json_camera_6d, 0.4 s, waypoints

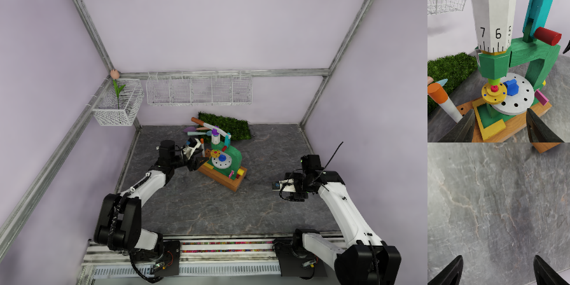R 338 211 801, -18 36 91, 0 -93 37, 76. L -49 59 827, 84 -18 51, 49 65 -58, 55. Camera 888, 0 -63 -78
{"right": {"position": [0.338, 0.211, 0.801], "rotation": [-0.984, -0.069, -0.164, 0.004, -0.929, 0.371], "gripper": 0.076}, "left": {"position": [-0.049, 0.059, 0.827], "rotation": [0.226, -0.737, -0.636, 0.495, 0.650, -0.577], "gripper": 0.055}}

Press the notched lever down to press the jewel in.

{"right": {"position": [0.338, 0.211, 0.801], "rotation": [-0.984, -0.070, -0.164, 0.004, -0.929, 0.371], "gripper": 0.076}, "left": {"position": [-0.073, 0.021, 0.781], "rotation": [0.324, -0.798, -0.508, 0.623, 0.584, -0.520], "gripper": 0.038}}
